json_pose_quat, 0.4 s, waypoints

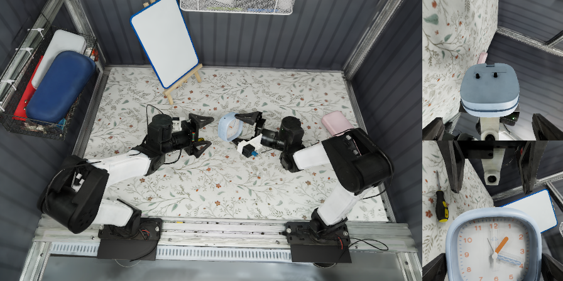R 314 -37 147, 38 92 -10, 39 -6 92, 92. L 288 58 161, 48 -83 -27, 40 -7 91, 93. Camera -169 45 885, 51 0 -86, 3 -100 1
{"right": {"position": [0.314, -0.037, 0.147], "rotation": [0.000, 0.284, 0.685, 0.671], "gripper": 0.092}, "left": {"position": [0.288, 0.058, 0.161], "rotation": [0.601, 0.728, 0.326, 0.060], "gripper": 0.093}}

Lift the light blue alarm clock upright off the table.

{"right": {"position": [0.316, -0.033, 0.154], "rotation": [0.002, 0.263, 0.680, 0.684], "gripper": 0.086}, "left": {"position": [0.293, 0.056, 0.173], "rotation": [0.614, 0.717, 0.320, 0.078], "gripper": 0.094}}
